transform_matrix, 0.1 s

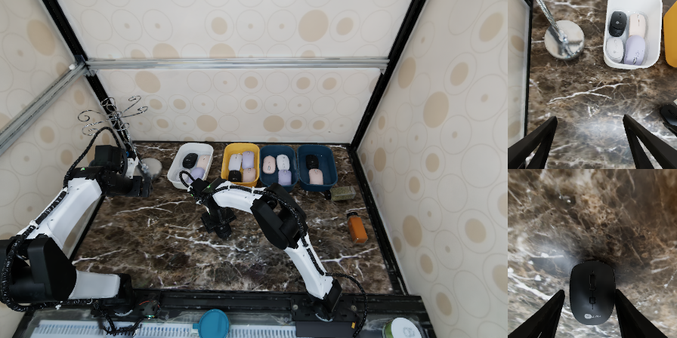R 272 47 27, 9 6 -99, 55 -83 0, 67. L 327 327 175, 49 1 -87, 1 -100 0, 92. Camera -167 -97 858, 66 2 -75, 2 -100 0
right matrix: 0.828 0.553 0.089 0.272 0.549 -0.833 0.063 0.047 0.109 -0.003 -0.994 0.027; gripper: 0.067
left matrix: 0.870 0.013 0.493 0.327 0.010 -1.000 0.010 0.327 0.493 -0.004 -0.870 0.175; gripper: 0.092

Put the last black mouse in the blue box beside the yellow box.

right matrix: 0.833 0.546 0.086 0.271 0.543 -0.838 0.057 0.044 0.104 -0.001 -0.995 0.020
left matrix: 0.870 0.013 0.493 0.327 0.009 -1.000 0.010 0.327 0.493 -0.004 -0.870 0.174; gripper: 0.093
